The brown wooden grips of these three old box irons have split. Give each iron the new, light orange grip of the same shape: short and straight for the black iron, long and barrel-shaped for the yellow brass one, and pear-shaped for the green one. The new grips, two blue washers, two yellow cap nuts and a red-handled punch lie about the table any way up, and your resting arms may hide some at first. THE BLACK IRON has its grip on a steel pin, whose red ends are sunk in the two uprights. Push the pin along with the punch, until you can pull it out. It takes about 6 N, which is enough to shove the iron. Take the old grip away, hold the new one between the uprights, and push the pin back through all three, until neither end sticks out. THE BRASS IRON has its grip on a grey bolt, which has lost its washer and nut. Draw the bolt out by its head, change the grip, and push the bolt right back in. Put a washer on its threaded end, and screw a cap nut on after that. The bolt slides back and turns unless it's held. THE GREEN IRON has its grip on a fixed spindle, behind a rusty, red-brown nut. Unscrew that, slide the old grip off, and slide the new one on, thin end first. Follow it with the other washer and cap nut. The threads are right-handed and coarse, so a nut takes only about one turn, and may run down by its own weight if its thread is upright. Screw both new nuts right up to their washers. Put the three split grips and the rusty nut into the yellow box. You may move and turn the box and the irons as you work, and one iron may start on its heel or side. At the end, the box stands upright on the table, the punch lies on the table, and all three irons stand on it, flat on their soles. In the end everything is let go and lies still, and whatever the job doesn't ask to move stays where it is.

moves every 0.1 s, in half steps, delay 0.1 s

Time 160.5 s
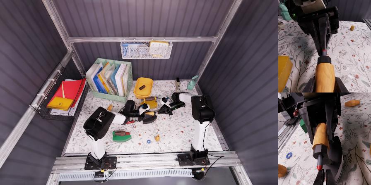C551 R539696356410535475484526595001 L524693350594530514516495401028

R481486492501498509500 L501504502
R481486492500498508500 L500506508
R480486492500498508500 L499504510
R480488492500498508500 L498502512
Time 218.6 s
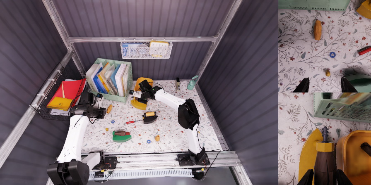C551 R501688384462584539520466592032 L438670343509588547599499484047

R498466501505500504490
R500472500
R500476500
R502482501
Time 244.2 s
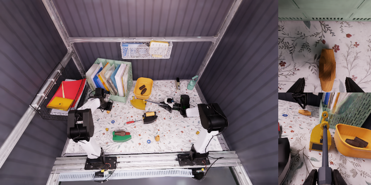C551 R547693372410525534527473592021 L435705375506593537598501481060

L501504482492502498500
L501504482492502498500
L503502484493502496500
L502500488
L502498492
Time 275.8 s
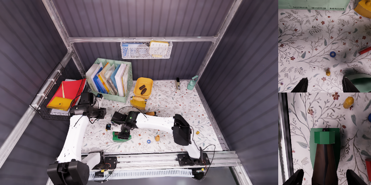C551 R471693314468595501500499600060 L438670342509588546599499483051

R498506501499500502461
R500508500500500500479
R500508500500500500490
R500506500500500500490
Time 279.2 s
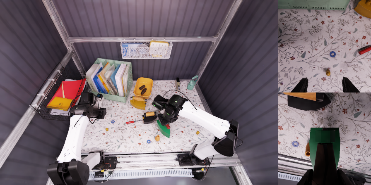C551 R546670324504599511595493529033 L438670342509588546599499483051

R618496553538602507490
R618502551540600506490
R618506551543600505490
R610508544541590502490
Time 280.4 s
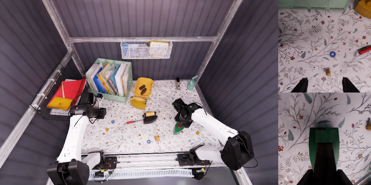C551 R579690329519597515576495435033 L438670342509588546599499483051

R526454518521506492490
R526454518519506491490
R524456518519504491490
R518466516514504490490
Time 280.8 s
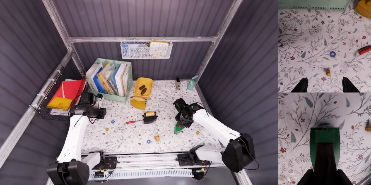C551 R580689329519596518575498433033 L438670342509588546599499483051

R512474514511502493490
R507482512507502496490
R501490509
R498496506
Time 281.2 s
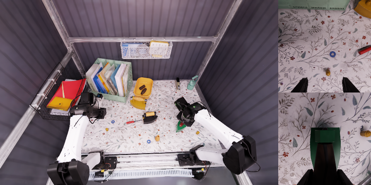C551 R582685330523595522574498432033 L438670342509588546599499483051

R499498504
hold
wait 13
R496506505
R495512509504500501490
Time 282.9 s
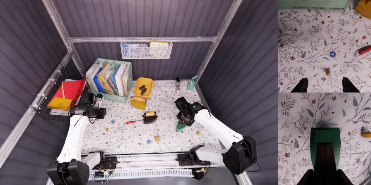C551 R582685331523595523573499432033 L438670342509588546599499483051

R495526509
R496538505
R498546499
R500546494
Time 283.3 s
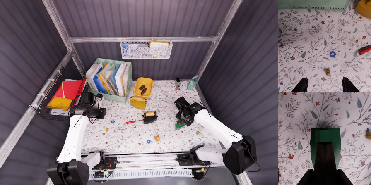C551 R581686333521594527573502432033 L438670342509588546599499483051

R500542494494498498490
R500540492492498498490
R500538492492498498490
R500538492492500498490
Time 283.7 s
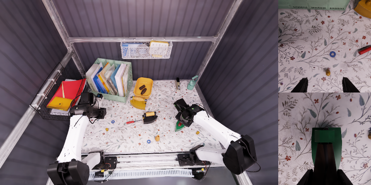C551 R581690332521594527573503432033 L438670342509588546599499483051

R503540490492500498490
R503538489490498497490
R504534487490498497490
R503528489490498497490
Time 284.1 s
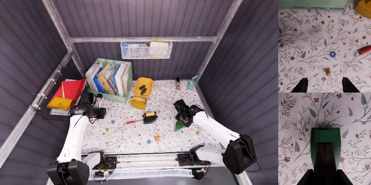C551 R581692333521594527573503432033 L438670342509588546599499483051

R502526488490498497490
R502526488490498497490
R502526488490498497490
R502524488492498498490
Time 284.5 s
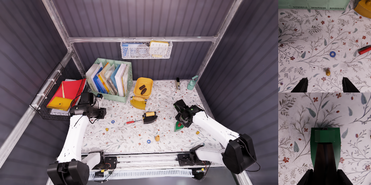C551 R581692333522594527573502432033 L438670342509588546599499483051

R502518486492498498490
R503518484490498497490
R501516484490498499490
R499516483490498499490
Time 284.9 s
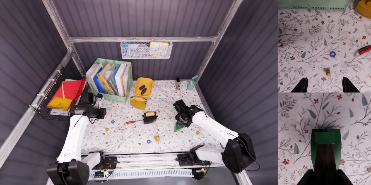C551 R581693333522593528573503432033 L438670342509588546599499483051

R499516483490498499490
R501516484490498499490
R503516484490500499490
R503516484490500499490
R501514484490500499490
R501514484490500499490
R501514484490500499522
R503516484490500499522
R500510485492500500515
R495494496
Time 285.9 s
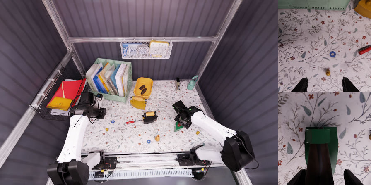C551 R582696332525594523573497432053 L438670342509588546599499483051

R493488502
R493488504505500506500
R494478492501502504500
R494466479498502501500
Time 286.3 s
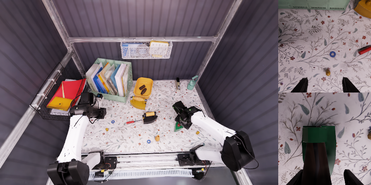C551 R582696331525594522573497432053 L438670342509588546599499483051

R485444481498502501500
R481430482499500502500
R485442489
R490462493503502503500
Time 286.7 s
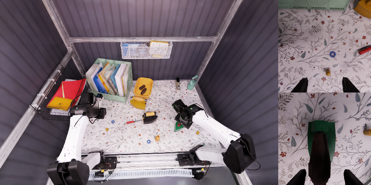C551 R580688329523594523574498433053 L438670342509588546599499483051

R498484493
R499492496
R498492499
R495492503
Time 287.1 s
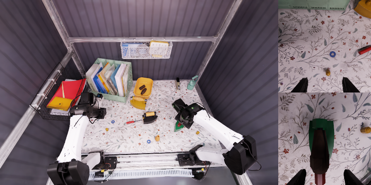C551 R579685328523595523574498432053 L438670342509588546599499483051

R494492505
R496492505
R497494503
hold
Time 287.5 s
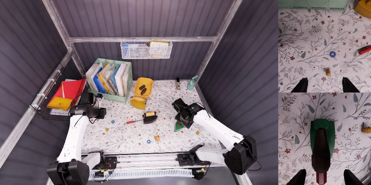C551 R579684328523594524573499432053 L438670342509588546599499483051

hold
hold
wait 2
L516502501505506497510
L530504503509512497510
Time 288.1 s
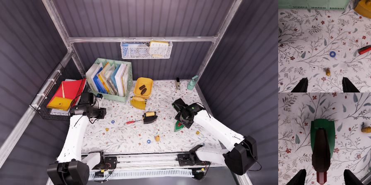C551 R579684328523594524573500432053 L438670342509588546599499483053

L566514495517530491506
L598516488524544489500
L635528476531562482500
L657532473536574479500
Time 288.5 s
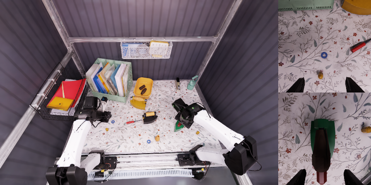C551 R579684328523594524573500432053 L448675339519586548595496469060

L670536470539580476500
L674532471540584472500
L677526475543584469500
L681520476544584465500
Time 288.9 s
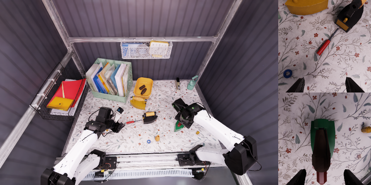C551 R579684328523594524573500432053 L474686329548577542573492432060

L684518472543582461500
L687514471543580457500
L680518465538574457500
L675518461534572456500
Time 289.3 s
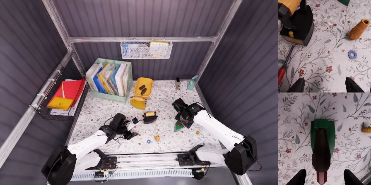C551 R579684328523594524573500432053 L500698319572566522536491407060

L653514465529560461500
L631510469524550463500
L600492482520536468500
L580480493518526474500
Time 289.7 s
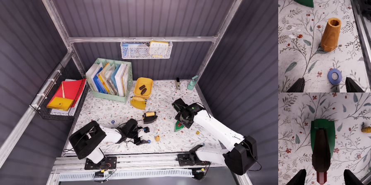C551 R579684328523594524573500432053 L518711310581558500506491401060

L554470502515516477500
L535472502512510483500
L522478503510508488500
L518482501507506492500
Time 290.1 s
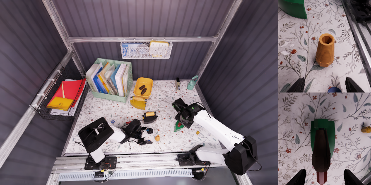C551 R579684328523594524573500432053 L524709309585552497500495400060

L517484499506506494500
L517484499506506494500
L515486500504506495500
L508492500
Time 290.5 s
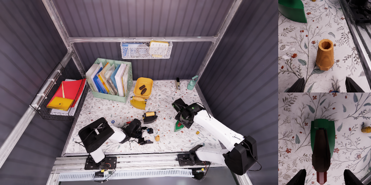C551 R579684328523594524573500432053 L526708309586551497498497400060

hold
hold
hold
hold
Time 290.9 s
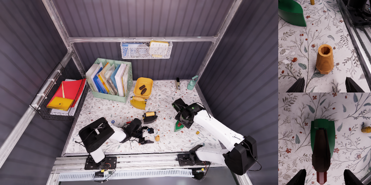C551 R579684328523594524573500432053 L527707309587549496496498400061

hold
L509506499500504500500
L518510497502508499500
L538518499502512499500
L554522500503514497500
L554520500501510496500
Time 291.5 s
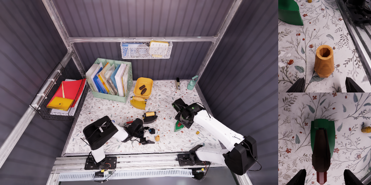C551 R579684328523594524573500432053 L530710309586550492492497400061

L545518497501506496500
L528508496
L518504497501502498500
L510498501
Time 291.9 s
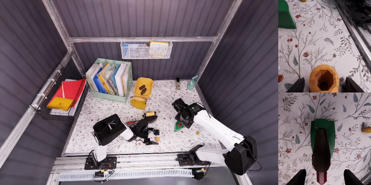C551 R579684328523594524573500432053 L536714308586550488487498401061

L505498504
hold
hold
L502500501500498500466
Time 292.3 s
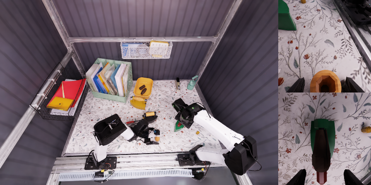C551 R579684328523594524573500432053 L537714308586549488487498401061

L502500501500498500466
L502500501500498500482
L502500501500498500494
L499500502500498500494
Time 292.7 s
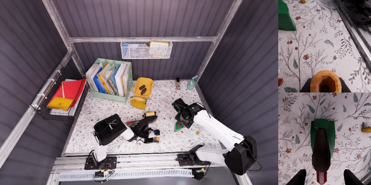C551 R579684328523594524573500432053 L537714308586549488487498401033

L499500502500498500494
L494494498496498505504
L489490495493498510500
L473478498496494522500
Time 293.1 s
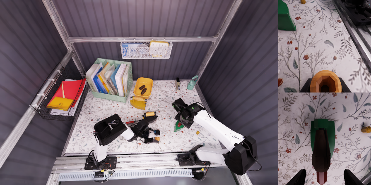C551 R579684328523594524573500432053 L537714308586549488487498401033

L458466502498490533500
L425470513506486554500
L396486519511484572500
L362508521515486596500
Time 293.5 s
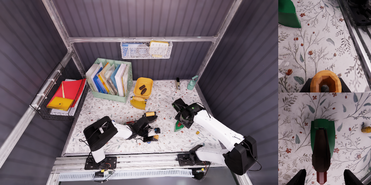C551 R579684328523594524573500432053 L533707310579560493493497400033

L335524519516490613500
L321524519518502627500
L310514519517514635500
L308506521516526639500
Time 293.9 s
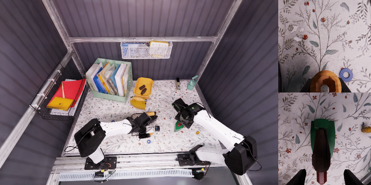C551 R579684328523594524573500432053 L520706316545589505498507400033

L305506522511534641500
L328516515505536627500
L358516513501536607500
L398526506498528575500
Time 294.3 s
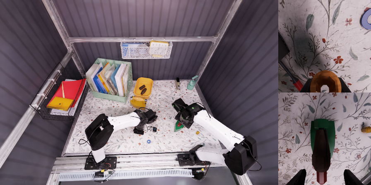C551 R579684328523594524573500432053 L502710322491599511481509402033

L427534501497518549500
L445532494494510532500
L454530488495508524500
L458522487494506519500
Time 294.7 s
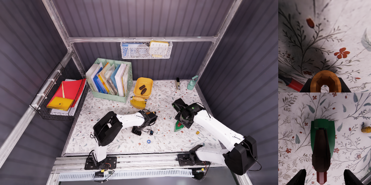C551 R579684328523594524573500432053 L495717324472595513473505404033

L462512486493504517500
L464508487493504515500
L464508487493504515500
L464508487493504515500
L464506487493504515500
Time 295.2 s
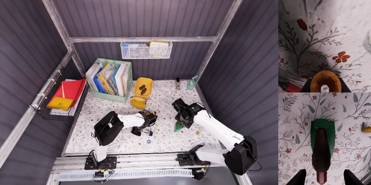C551 R579684328523594524573500432053 L494718323471595513471504404033

L464506487493504515500
L467506486493504515500
L467506486493502515500
L467506486493502515500
